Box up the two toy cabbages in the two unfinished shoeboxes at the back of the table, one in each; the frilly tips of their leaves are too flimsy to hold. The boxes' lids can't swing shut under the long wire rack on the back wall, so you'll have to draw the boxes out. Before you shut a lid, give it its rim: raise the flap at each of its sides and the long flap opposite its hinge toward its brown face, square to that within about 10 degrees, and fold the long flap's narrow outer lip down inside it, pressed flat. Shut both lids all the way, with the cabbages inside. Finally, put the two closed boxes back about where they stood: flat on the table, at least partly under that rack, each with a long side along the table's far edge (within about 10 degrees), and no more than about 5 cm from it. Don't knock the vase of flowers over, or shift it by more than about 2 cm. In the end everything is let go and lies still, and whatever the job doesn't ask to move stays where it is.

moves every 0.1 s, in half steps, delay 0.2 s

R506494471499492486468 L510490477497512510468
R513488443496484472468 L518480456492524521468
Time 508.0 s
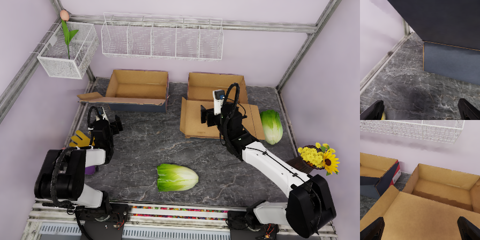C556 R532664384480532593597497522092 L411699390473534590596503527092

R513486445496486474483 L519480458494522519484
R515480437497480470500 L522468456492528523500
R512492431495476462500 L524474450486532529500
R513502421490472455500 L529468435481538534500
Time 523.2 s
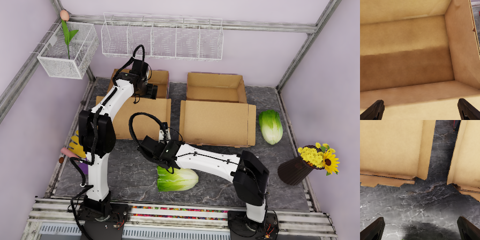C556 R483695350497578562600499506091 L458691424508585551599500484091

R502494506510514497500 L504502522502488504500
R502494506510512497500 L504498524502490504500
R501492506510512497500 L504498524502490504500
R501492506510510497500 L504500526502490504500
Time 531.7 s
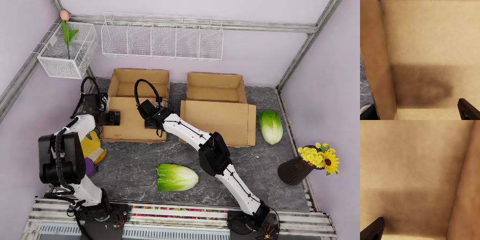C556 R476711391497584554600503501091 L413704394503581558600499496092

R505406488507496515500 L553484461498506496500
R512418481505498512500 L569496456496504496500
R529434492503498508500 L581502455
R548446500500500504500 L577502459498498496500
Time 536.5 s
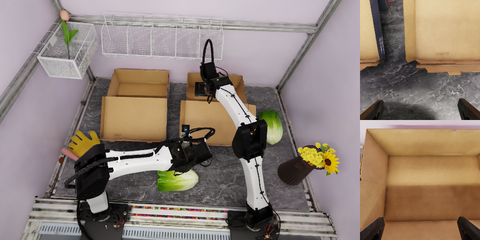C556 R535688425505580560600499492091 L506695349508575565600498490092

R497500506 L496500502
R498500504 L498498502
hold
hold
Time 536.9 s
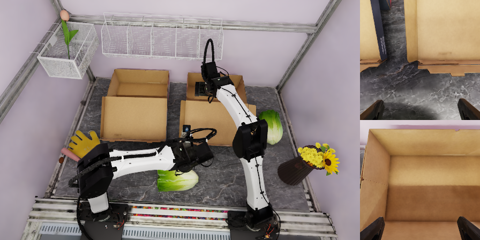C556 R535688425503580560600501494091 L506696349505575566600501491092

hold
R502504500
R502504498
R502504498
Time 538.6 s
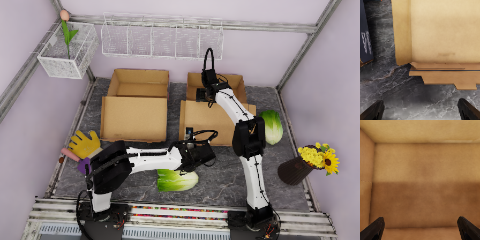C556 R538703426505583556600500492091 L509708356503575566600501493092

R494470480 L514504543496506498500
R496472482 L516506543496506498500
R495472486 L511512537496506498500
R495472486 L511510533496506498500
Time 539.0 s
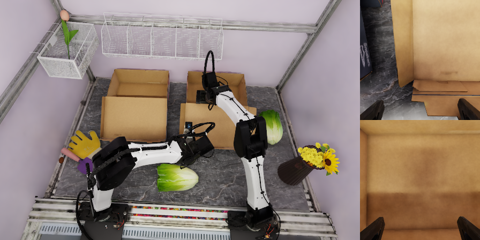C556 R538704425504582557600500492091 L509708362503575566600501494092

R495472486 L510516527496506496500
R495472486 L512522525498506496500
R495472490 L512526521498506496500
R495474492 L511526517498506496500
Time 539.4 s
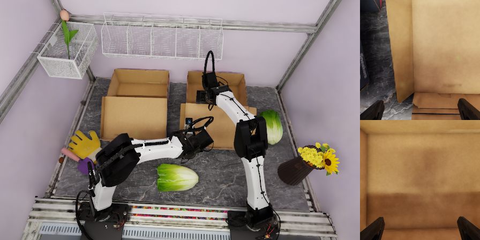C556 R538704424504582556600500492091 L509710367503576565600502494092

R496478498 L509524513496506496500
R498486500 L509516509496506496500
R500494502 L509518507496506496500
L507520507498506498500
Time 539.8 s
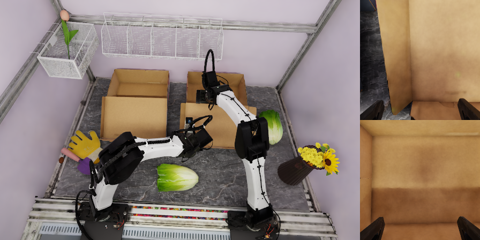C556 R537700423504582557600500493091 L510713370503576565600502493092

L507522509
L505522510
L502518506
L502514504
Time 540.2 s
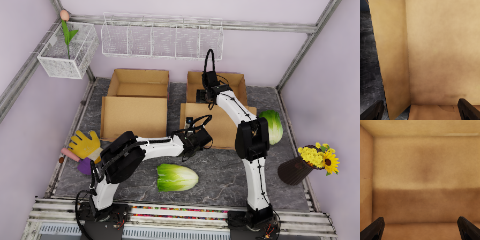C556 R537700423504582557600500493091 L511715371504576565600501493092

L502512500496504498500
L502512500496504498500
L502512500496504498500
L502512500496504498500
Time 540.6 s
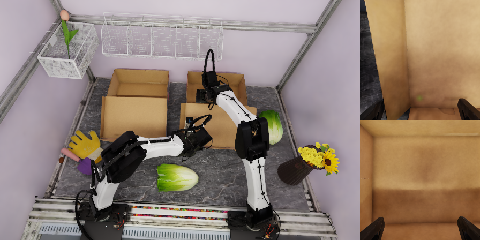C556 R537700423504582557600500493091 L511715371504575566600501493092

L500512498
L500510498
L498508496
L498506496
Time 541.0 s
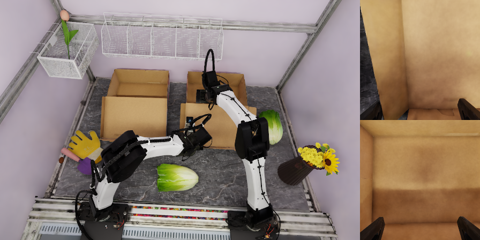C556 R537700423504582557600500493091 L511716372506576565600500491092

L496506496
L496504498
hold
hold
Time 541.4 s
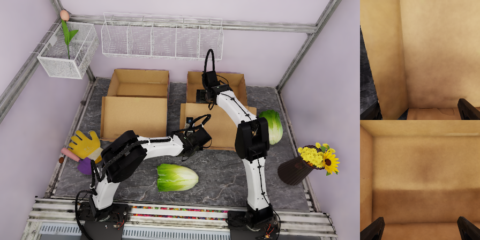C556 R537700423504582557600500493091 L511716371506577564600500491092

hold
R499500494
R499500486
R498500478 L499474484
R498498474 L497448468
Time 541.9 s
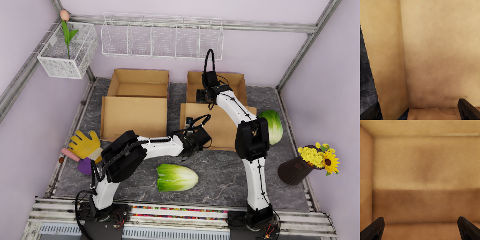C556 R537701423504582557600500493091 L511716371506577564600500491092

R496492478 L497440462
R495494486 L500420448
R497498490 L505406435505498494500
R498500494 L503412440505496494500
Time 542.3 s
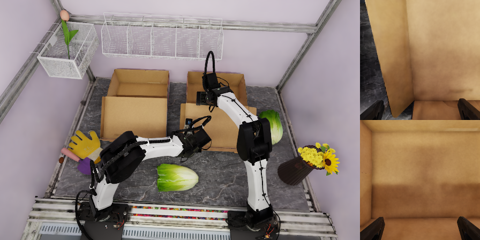C556 R537700420504582557600500493091 L509715367504579562599503490092

R499502492 L498432430505494494500
R499502492 L494452424505492494500
R499502492 L491464422507492493500
R499502492 L489500445506492496500
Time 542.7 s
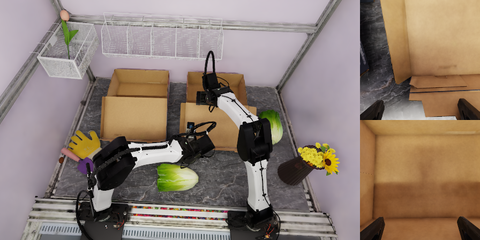C556 R537700420503582558600501493091 L511707356505579562599502489092

R499502494 L490530473508492495500
L493530511507492493500
L503520536507494493500
L513502555507494491500
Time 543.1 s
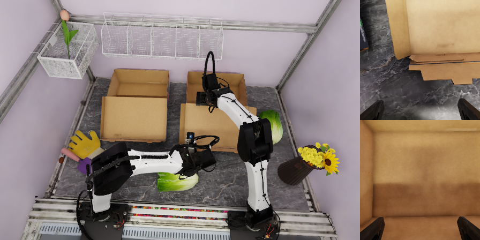C556 R537700419504582557600500493091 L509713347504579561599504489092

L511492563507496493500
L515486557505500494500
L522478550505502494500
L526478546505502492500
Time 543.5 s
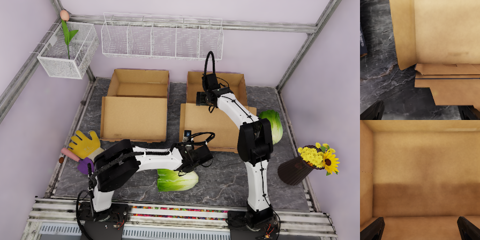C556 R537700419504582558600500492091 L507716355502578562600503493092

L524480546505502492500
L521482534503502494500
R500504496 L521486532505500492500
R500506496 L521486532505500492500
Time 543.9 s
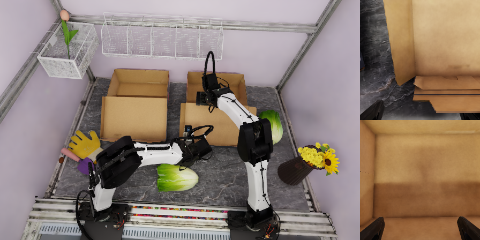C556 R537699420504581558600501492091 L508716360502579562600504491092

R500506496 L519488535507498491500
R499506494 L519492535507498491500
R499506494 L517496535507496491500
R499508494 L515498537507494489500
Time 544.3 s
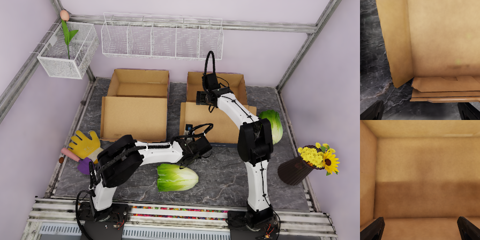C556 R537699420504581559600501492091 L509717361503579561599504489092

R499508494 L515494535507494489500
R499508494 L515484531509494489500
R499508494 L516478529511494489500
R501508494 L514474529511494489500
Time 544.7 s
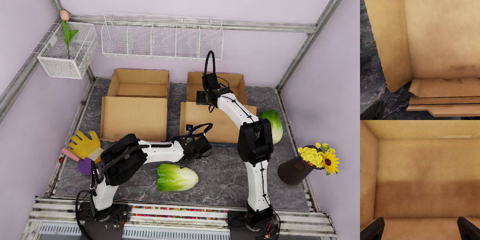C556 R537699420504581559600501492091 L509720363503580560599505489092

R500506496 L514474527511494489500
R500506496 L514474527511494489500
R500506496 L514474527511494489500
R500506496 L514474527511494489500
R500506496 L514474527511494489500
R500506496 L514476525511494489500
R500506496 L514476523509494489500
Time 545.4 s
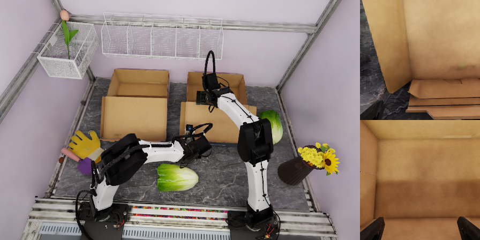C556 R537699420504580559600501492091 L509720363503580560599505489092

R499508494 L514476519509496489500
R499510492 L513478515509496491500
R499514490494500499500 L509484509507498493500
R499514490494500499500 L507484507506498496500
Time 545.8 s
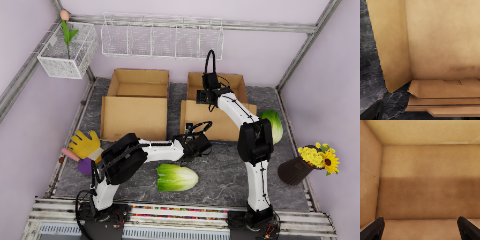C556 R537698421504579561600501492091 L510719365504579562599503490092

R499514490494500499500 L507486507506498496500
R499516490494498499500 L506488505504498496500
R499516490494498499500 L506488505504498496500
R499516490494498501500 L504488506504498496500
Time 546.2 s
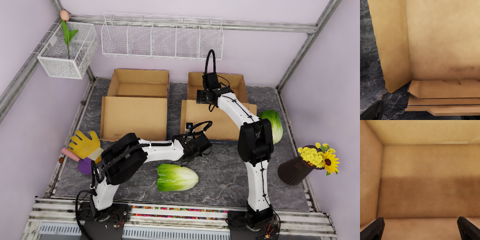C556 R538697421505579561600501492091 L510719365504578562600502490092

R499516490494498501500 L504488506504498496500
R499516490494498501500 L504488506
R497516490494498501500 L504488506
R497516490494498501500 L504488506
R497516490494498499500 L504490504
R497516490492498499500 L504490504
R497516490492498501500 L504490504
R497516490494498501500 L504490504
R497518490494498499500 L502494502
R497518490494498499500 L500494500
R497518490494498499500 L500494500
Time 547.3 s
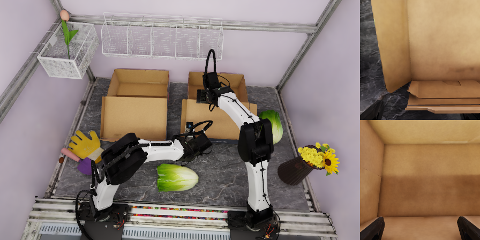C556 R538697421504579561600501492091 L511718366505578563600501491092

R497518490494498499500 L502494500
R497518490494498499500 L502494500
R497518490494498499500 L500494500
R497518490494498499500 L500494500
R497518490494498501500 L502494500
R497518490494498499500 L500494500
R497518490494498499500 L502494500
R498518498494498499500 L503484490
R498518504494498499500 L504472480
R499518512494498501500 L503456484
R500522520 L499444488
R500524520 L492460501496502504500
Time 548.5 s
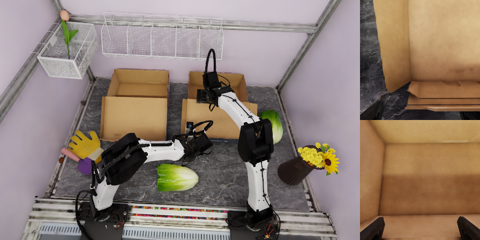C556 R538696421504580560600500492091 L512716366506576565600499492092

R499528514 L487486509493504509500
R499530508 L481520512489504513500
R498534504494500501500 L477542514489504515500
R498536504492500501500 L479560510487504513500
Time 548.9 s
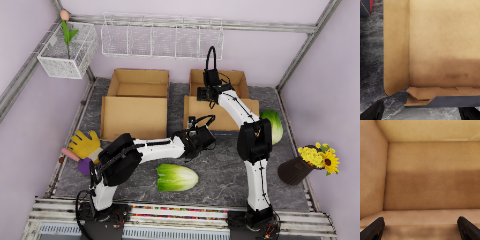C556 R538694423504579561600501493091 L515707369508573568600495493092

R498538502492500499500 L478578502487506515500
R501526514 L476588480482510522500
R502520522 L481584461478514524500
R504486524506504501500 L478566452476514524500
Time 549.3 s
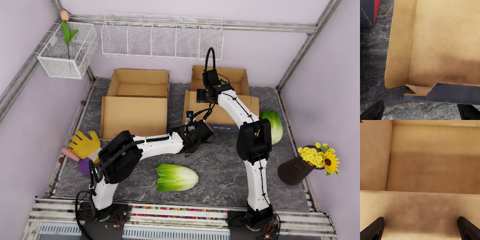C556 R537697421504583556600500494091 L515707377509569572600490497092

R504456522 L475552446474514526500
R506450522506502499500 L475550446474514526500
R527438508508498505500 L473536442474514526500
R552424494511496509500 L473524438474514524500
